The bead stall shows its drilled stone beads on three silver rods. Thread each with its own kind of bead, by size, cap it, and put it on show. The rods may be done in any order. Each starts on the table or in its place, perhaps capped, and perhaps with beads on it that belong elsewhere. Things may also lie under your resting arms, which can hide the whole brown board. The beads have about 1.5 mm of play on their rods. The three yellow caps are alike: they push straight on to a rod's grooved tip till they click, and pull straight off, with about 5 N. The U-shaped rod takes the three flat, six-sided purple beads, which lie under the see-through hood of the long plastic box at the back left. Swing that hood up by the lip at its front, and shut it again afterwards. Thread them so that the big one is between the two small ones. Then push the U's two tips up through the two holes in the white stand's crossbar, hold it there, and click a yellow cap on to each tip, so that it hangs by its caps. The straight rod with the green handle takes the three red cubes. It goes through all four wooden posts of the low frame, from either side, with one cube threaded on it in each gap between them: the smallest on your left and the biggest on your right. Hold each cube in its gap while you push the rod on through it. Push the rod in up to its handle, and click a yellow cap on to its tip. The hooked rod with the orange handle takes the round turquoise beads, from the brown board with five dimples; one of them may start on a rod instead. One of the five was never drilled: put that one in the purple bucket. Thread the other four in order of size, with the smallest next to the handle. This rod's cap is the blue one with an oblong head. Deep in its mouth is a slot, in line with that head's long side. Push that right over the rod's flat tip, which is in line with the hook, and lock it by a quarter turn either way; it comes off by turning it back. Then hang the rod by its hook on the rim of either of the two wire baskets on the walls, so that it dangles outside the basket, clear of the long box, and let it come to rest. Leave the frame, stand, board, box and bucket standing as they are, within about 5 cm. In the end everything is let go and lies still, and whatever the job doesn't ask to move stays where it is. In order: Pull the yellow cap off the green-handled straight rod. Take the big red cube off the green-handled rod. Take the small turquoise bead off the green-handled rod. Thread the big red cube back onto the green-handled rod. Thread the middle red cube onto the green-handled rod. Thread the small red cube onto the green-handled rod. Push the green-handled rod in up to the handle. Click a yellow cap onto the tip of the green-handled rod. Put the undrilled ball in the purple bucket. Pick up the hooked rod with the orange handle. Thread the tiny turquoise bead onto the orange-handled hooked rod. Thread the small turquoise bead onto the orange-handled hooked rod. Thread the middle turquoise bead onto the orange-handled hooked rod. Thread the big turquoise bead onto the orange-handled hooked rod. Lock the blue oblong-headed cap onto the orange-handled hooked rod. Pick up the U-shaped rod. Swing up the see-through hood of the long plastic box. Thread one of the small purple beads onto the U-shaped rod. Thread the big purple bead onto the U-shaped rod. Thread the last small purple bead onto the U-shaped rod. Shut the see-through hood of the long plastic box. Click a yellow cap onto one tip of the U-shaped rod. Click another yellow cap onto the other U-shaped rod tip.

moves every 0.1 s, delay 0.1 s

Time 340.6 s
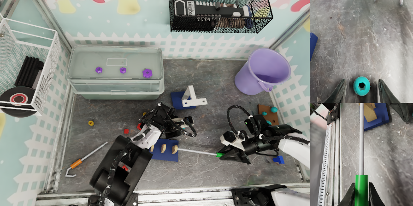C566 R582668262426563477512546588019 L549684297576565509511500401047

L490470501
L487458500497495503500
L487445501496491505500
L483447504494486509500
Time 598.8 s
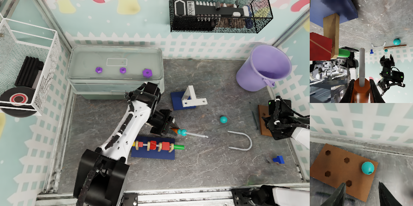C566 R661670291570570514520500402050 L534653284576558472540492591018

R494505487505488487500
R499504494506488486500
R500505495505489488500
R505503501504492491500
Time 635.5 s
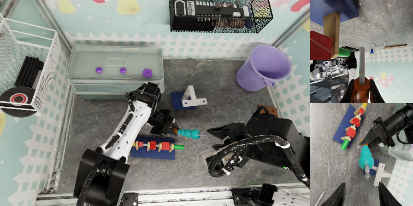C566 R553619272455583533463449578050 L534653284577557471541492591018

R530496497493531503500
R532497497493531503500
R534502496493531503500
R536507496492531502500
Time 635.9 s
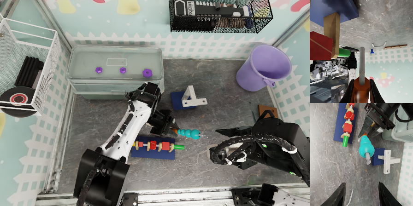C566 R560618272462585537491457590050 L534653284576558471541492591018

R538509496492531502500
R538508496493531502500
R540509497494531502500
R541509497494531502500
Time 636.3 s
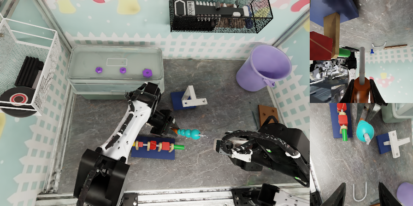C566 R568622270469587538517465592050 L534653284576558471541492591018

R542510497494531502500
R542511497495531502500
R543512496495531502500
R543512495495531502500
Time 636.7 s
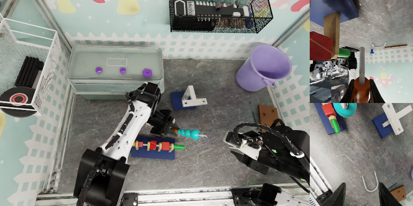C566 R578626269477589539544473586050 L534653284576558471541492591018

R544512495496531502500
R544513494496531502500
R544514494496530502500
R543513494496530502500
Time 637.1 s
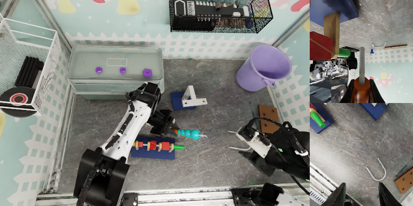C566 R589630267485591539569481570050 L534653284576558471541492591018

R543514493496529502500
R542515492496528502500
R541516491496528502500
R540515491496527502500
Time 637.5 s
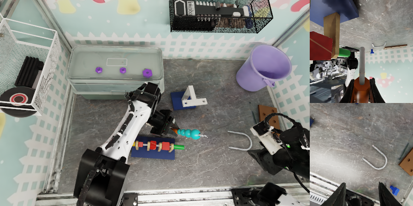C566 R600635267493592539585486550050 L534653284576558471541492591018

R539516491496527502500
R538516490496527502500
R537516490496526503500
R535515491497526503500
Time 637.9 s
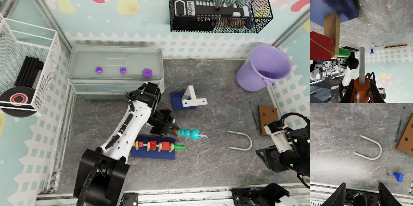C566 R614641265502593535598491519050 L534653284576558471541492591018

R534515492498525503500
R533515493498524502500
R532515493499524502500
R532515494499525502500
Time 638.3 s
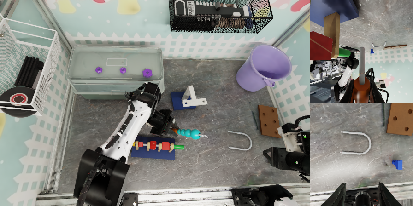C566 R625647262508595530599495490050 L534653284576558471541492591018

R531515494499525502500
R530514495499525502500
R529514495500525502500
R528514495500525502500
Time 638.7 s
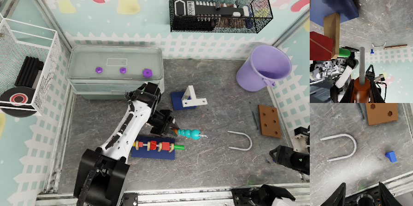C566 R635652260513596526592498462050 L534653284576558471541492591018

R527514495499525502500
R526513496499525501500
R525512496499526501500
R525512495500527501500
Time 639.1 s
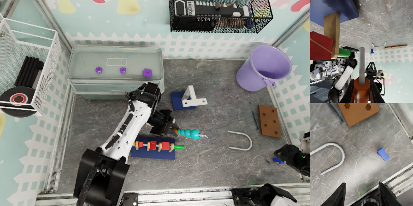C566 R643657259516596521579500438050 L534653284576558471541492591018

R524512495500528500500
R523512494500528500500
R521510494499528500500
R521510493498529499500
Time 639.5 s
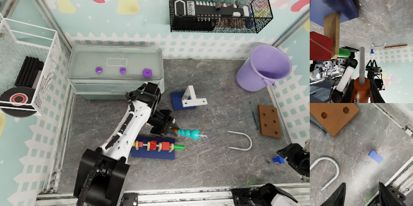C566 R649662259517597516559503419050 L534653284576558471541492591018

R519509493498529499500
R518509492497530498500
R516508491497531498500
R514508491497531498500
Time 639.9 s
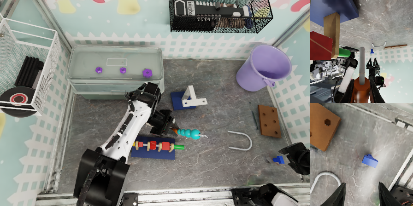C566 R653665259518598511535504406050 L534653284576558471541492591018

R512508491497525498500
R510508490497519497500
R509508490497513497500
R508508490496510497500
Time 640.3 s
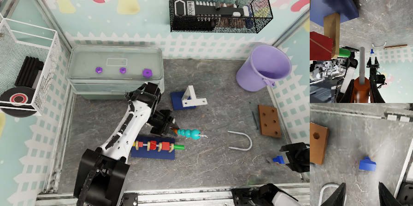C566 R654668259519598507515504401050 L534653284576558471541492591018

R509508490496509497500
R509508490496508497500
R508505490496506497500
R507502490496504497500
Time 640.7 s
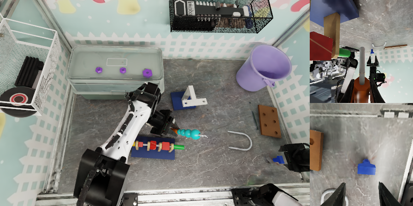C566 R655671259519598505506504400050 L534653284576558471541492591018

R506500491496503497500
R505499490495502497500
R505500489495502497500
R505500489495502497500
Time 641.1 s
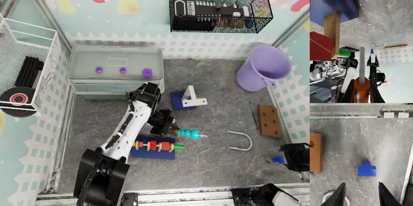C566 R656671259520598506504505400050 L534653284576558471541492591018

R503500491495501498500
R502500493496501499500
R500500495
R500499497
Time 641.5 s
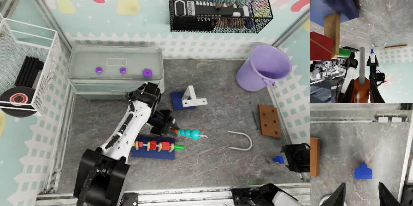C566 R657671258522597502503502400050 L534653284576558471541492591018

hold
hold
hold
R500499502
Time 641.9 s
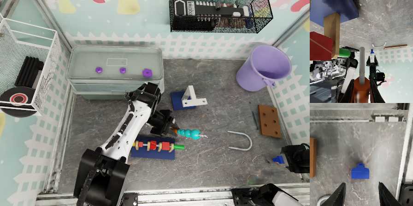C566 R657671257522598500503500400050 L534653284576558471541492591018

R500499502
R500499502
R500499502
R500499502
R500499502
R500499502
R500499502
R500499502
R500499502
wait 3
R502508501
R504515501
R504520501
R503522500
R501516499
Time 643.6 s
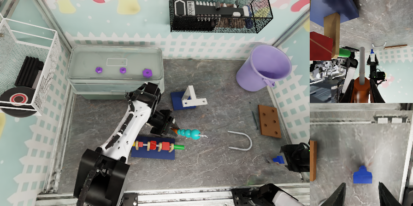C566 R658673258523597501502501400050 L534653284576558471541492591018

R501513499
R501513499
R501515497
R500516497
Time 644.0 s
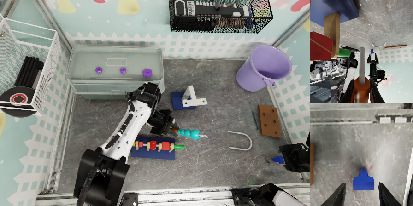C566 R659677258523597501501501400050 L534653284576558471541492591018

R500515497
R500514497
R499511497
R498508496
